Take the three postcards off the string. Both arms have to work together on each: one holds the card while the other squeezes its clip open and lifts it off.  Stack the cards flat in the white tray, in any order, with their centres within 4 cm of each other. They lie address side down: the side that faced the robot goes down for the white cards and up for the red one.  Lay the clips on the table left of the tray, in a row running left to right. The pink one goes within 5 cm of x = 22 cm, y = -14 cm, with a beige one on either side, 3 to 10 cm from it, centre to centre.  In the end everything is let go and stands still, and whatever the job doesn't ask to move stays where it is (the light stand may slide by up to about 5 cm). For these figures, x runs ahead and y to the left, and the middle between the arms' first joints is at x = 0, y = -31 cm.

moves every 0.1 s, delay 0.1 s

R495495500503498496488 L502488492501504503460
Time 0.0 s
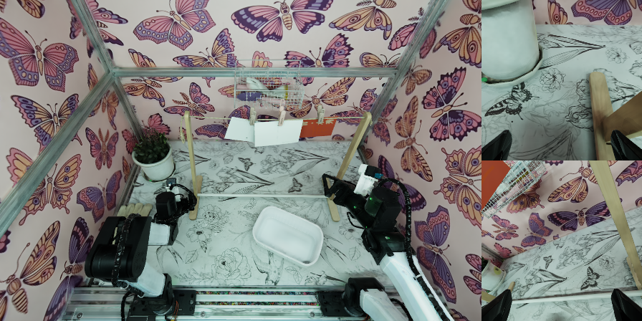C550 R580654362477523594584554507093 L437701377493545589600503506092

R491490500506495493488 L504475483501508505460
R488485500509494489493 L506464476502511508460
R490485500508495491500 L505473482501509507474
R489482500509494490500 L505483480497510508483
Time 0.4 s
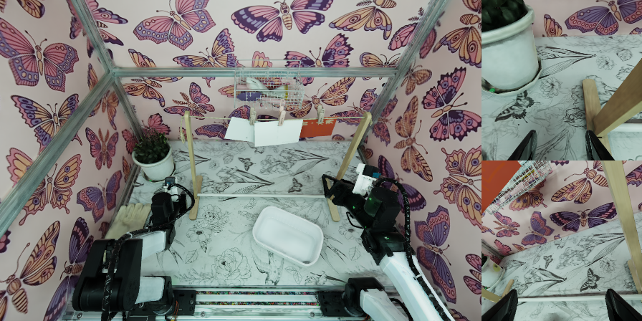C550 R578653361475522594586549512081 L439691373497539592600506501038

R489479500510494489500 L506491476493511509500
R486475500512493487500 L507480471495513510500
R489475500511494490500 L506483479497511508500
R489472501512494489500 L509482482497512508500
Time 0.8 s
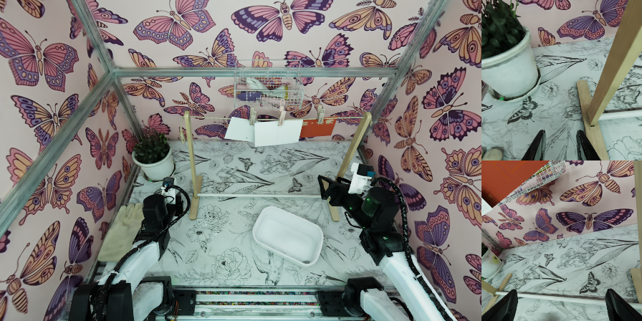C550 R575651361471520594589540520081 L440683367503538592599513492028

R488470501513494489500 L511478484496513509500
R485468500514493487500 L513468482498514510500
R484467499515492487500 L518456486501515511500
R485467499515492486500 L522459489500515511500
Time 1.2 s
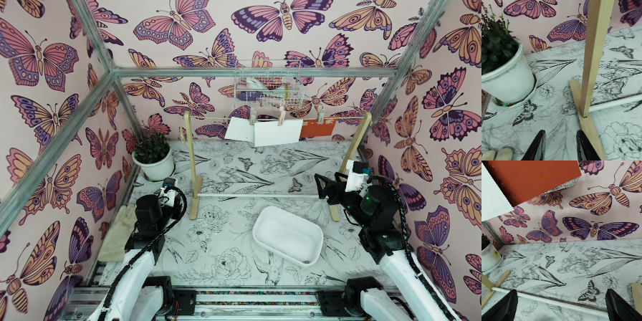C550 R571647362467516593592529528081 L442674362510539592596520481028

R485467499515492486500 L525464491498515511500
R487473499512493490500 L519479493497512508500
R486474498512493490500 L519478495498511508500
R485474498512492489500 L521474496499511509500
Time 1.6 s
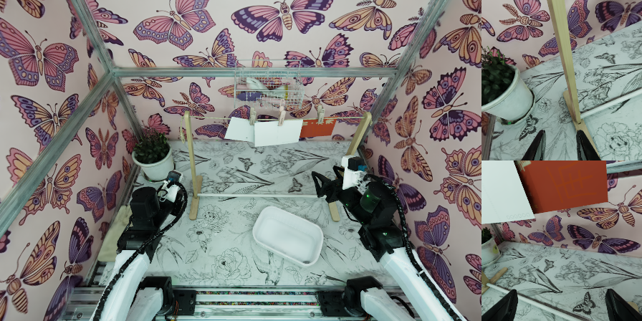C550 R568642362463512592592515535081 L448663360518539590591528470028

R482470498513491487500 L527461498502514510500
R486472498511492491500 L518468499502509508500
R486473497512492490500 L516472500501508508500
R485475496512492489500 L518473499500509509500
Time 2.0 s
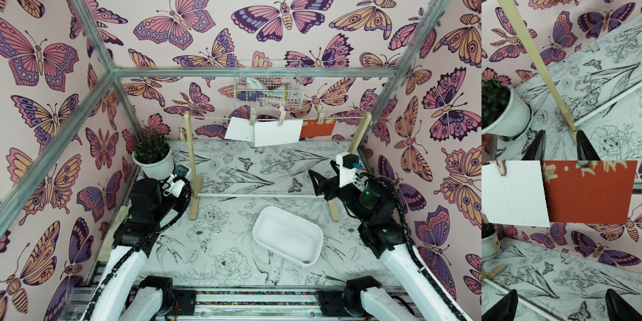C550 R565638362458509590591503542081 L455653359527539588585535459028

R482472496513491488500 L522464500502511510500
R486474496511492491500 L515470499503508508500
R486475496511492491500 L515471499502508508500
R485476496511492490500 L517471499501509509500
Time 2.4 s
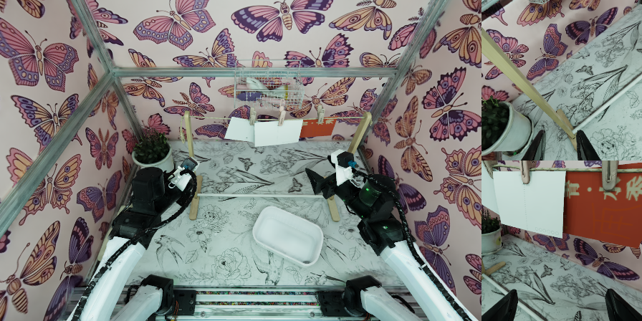C550 R561634362453506588588490547081 L462645359533540585577540451028

R482474497512491488500 L522460500503511510500
R486477496510492491500 L515470500503508508500
R486478496510492490500 L515474502502508509500
R485479495510491489500 L517475504501509510500
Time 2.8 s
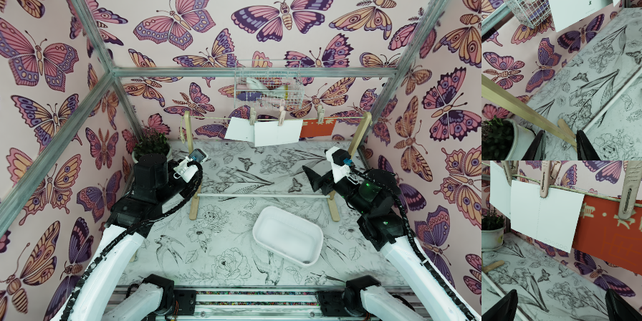C550 R558629363448504586583478551081 L468635360539541582569546444028

R483477496511490487500 L523463508503511510500
R481476495511490487500 L524462514503512510500
R481478494511490486500 L524470518502511510500
R482480494510490487500 L522473518502511510500
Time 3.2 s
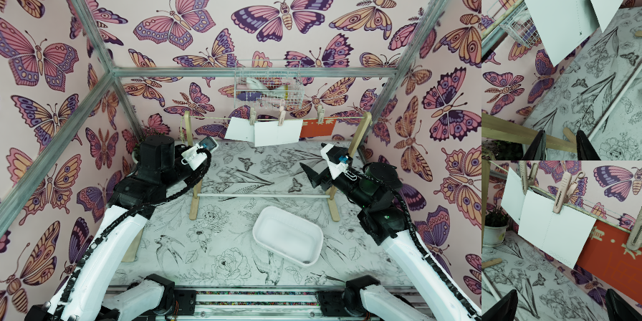C550 R554623363443502582576464554081 L476625365543544579559552439028

R486485494508492489500 L517481511502509507500
R488487495507493491500 L515484509501509506500
R489489494506494492500 L513486507501508505500
R489489495505494492500 L514484509502508505500
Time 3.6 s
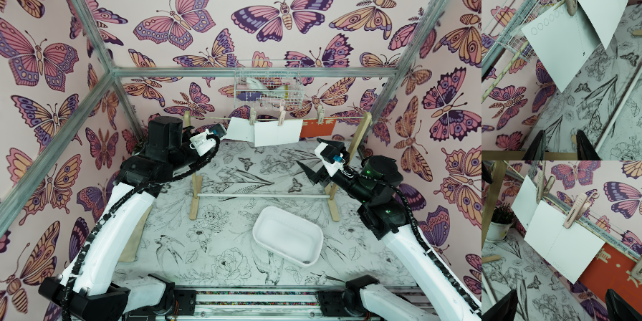C550 R550620363438503578568453556081 L481619370546546576551556435028

R490489495505494493500 L513487507502507504500
R491489495504495495500 L511489505501507504500
R492491495503495496500 L510490503501506503500
R493491495503496496500 L509490503501505502500
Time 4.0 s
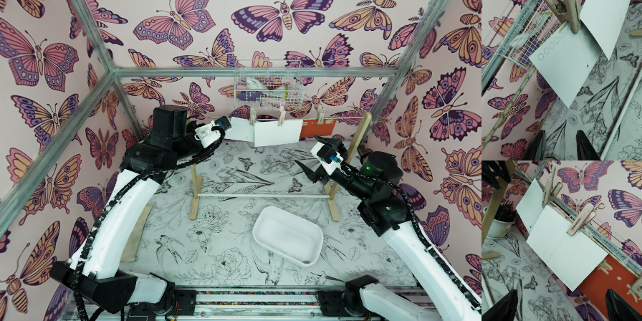C550 R548618362436503576563446556081 L484616374548547574546559433028

R493491496503496496500 L509492502501505502500
R493491496503496497500 L509491503501505502500
R493491496503496497500 L508491503501505502500
R494492496502496498500 L507493501501504502500
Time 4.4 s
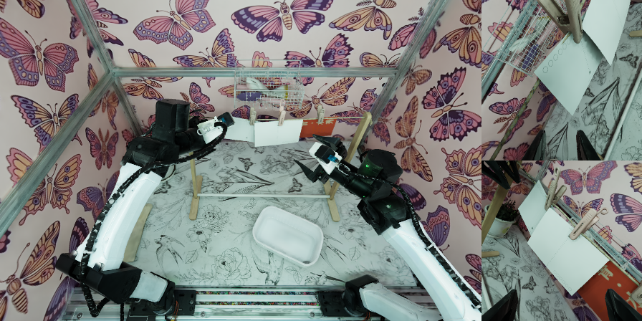C550 R547617363434504575561443556081 L485614375549548573543560432028

R495492495501497498500 L505495499501504501500
R496493495501497499500 L504496498501503501500
R496493495 L504496498
R497494496 L504495499
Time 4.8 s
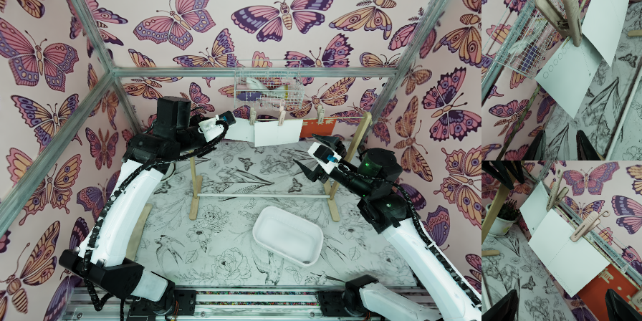C550 R547616362434504575559442556081 L486614376550549572541560431028

R497494496 L504495499
R497494496 L503495499
R498496497 L502498499
R498499499
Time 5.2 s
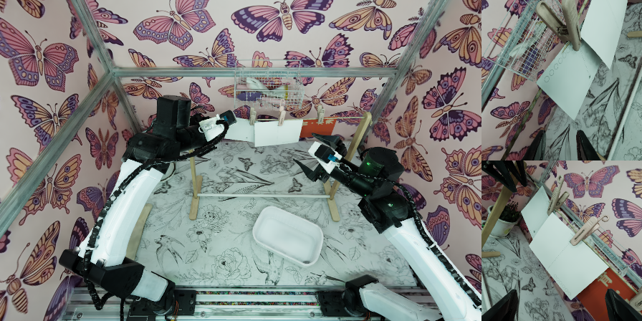C550 R546615362433504574558441556081 L487613376551548572540561431028

hold
hold
hold
hold
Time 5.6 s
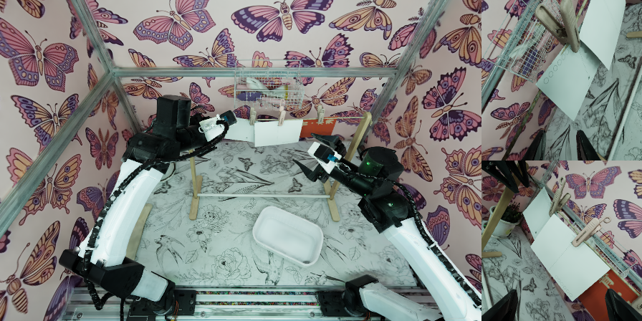C550 R546615361432504573558442557081 L487613375551548572540561431028

hold
R497497500503498497500 L504504506
R493495500506496493500 L509508512
R490493499508494490500 L512511517
R489493498509493489500 L513511521
R489494497509493488500 L512510522
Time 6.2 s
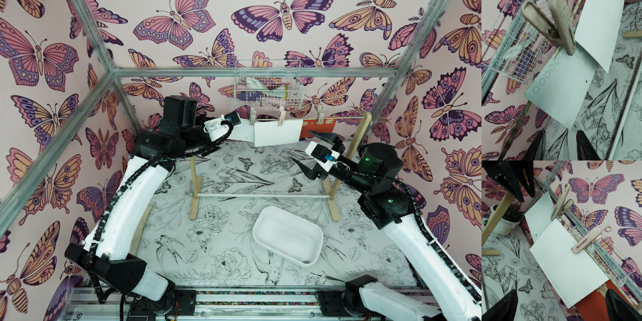C550 R544613362430505571552435556081 L490616378552549570538560429028

R489496498508493488500 L512510524502498499500
R488497498508493487500 L511504515502502498500
R489498498508493487500 L509498506502506497500
R489498498508493487500 L508491499502510496500
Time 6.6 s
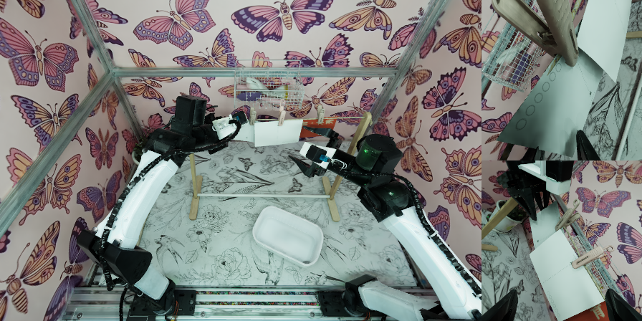C550 R540609362425507566540425553081 L495619383553550569536560429028

R489499498508492487500 L509487497502513495500
R489499498508492487500 L506487500502510496482
R488500497508492487500 L502492502501507498482
R488500497508493487500 L499497501500504499480
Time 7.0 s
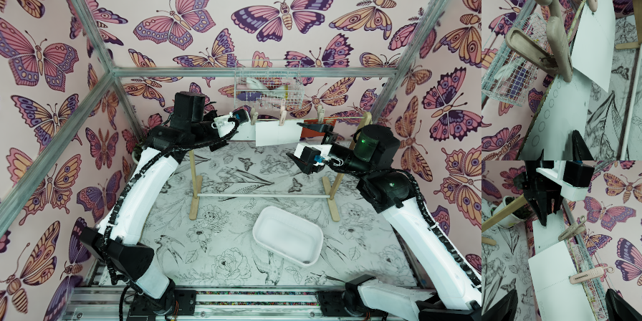C550 R537607362422510561527416548081 L498616382562546563531560426015

R489499497508493487500 L499499500500502500490
R490500498508493487500 L499499501506502500500
R490500498508493486500 L498497504513502501500
R489502498508492486500 L497496506519502501500
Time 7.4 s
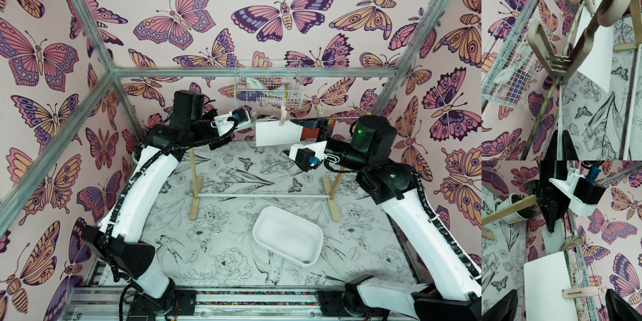C550 R533604361419514557513410541081 L498616383564545563529561427001

R489502498507492486500 L496494505522502502500
R488504499507492486500 L496493505523502503499
R487504500507493486500 L496492505524502503499
R484507507506493487500 L496492505524501503499
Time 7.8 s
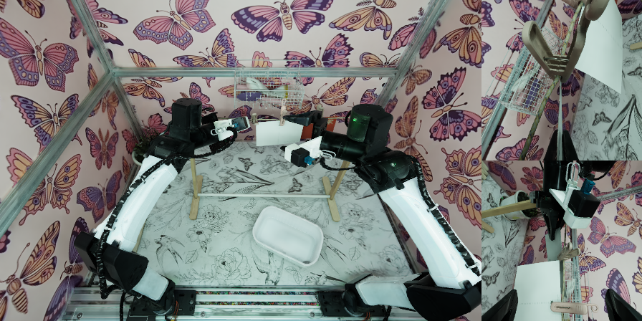C550 R529601361417519552499405532081 L498615384565532569528574439001

R483509513505495489500 L496491504522501503499
R485511515503496491500 L497492503519501503499
R487513515501498493500 L497493502516500503499
R491510513500500495500 L496493500514500503500
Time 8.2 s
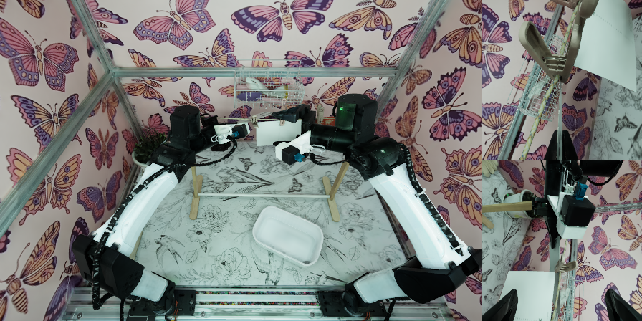C550 R523601365416524548488404526081 L498615386566520572525585453001

R493508511 L496494499511500502500
R495507510 L495494499509499502500
R495507511 L495495498508499501500
R496506511 L495495498508499500500
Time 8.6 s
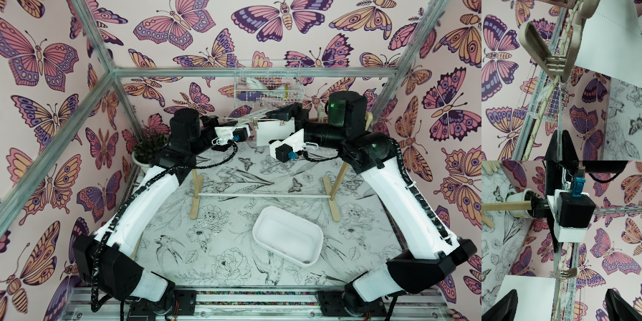C550 R520602367416526547485404526081 L499614387566515574523589461001

R495506512 L495496498507499500500
R496506511 L495496497507499500500
R497505508 L495496497505499500500
R499503506 L495496497503499500500
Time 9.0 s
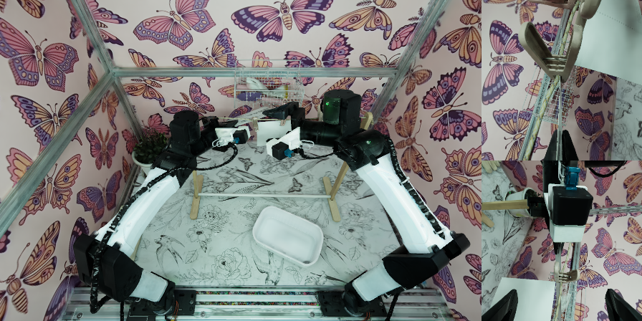C550 R519603370416527547484405526081 L499614387566511574523591466001

R500502505 L495497497
R501502505 L495497497
R500503505 L495497497
R500504504 L495497497
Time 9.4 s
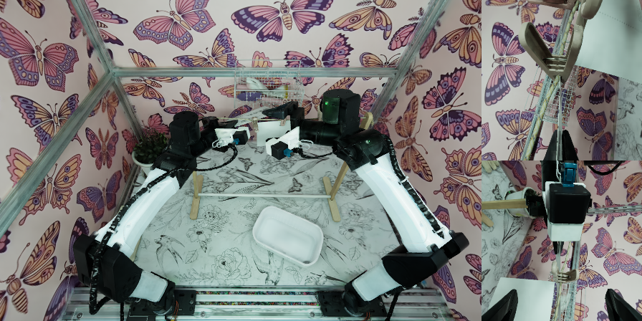C550 R519603370416527547484405526081 L499613387566510574522592468001

R500503503 L496498499
R500501502 L497498500
L498498500
L499498500
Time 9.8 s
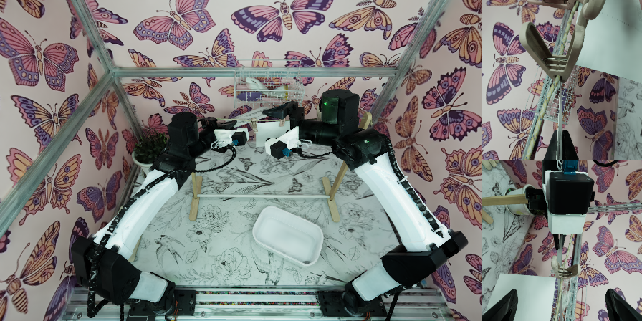C550 R519604371417527548484405526081 L498613386566510574522592468001

L499498500
L499498500
L499498500
L499498500
L499498500
L499498500
L499498500
hold
R498500502496500502500 L500498500
R496499504491502505500
R494498505487503507500
R493495504485504509500
R489496504488503507500
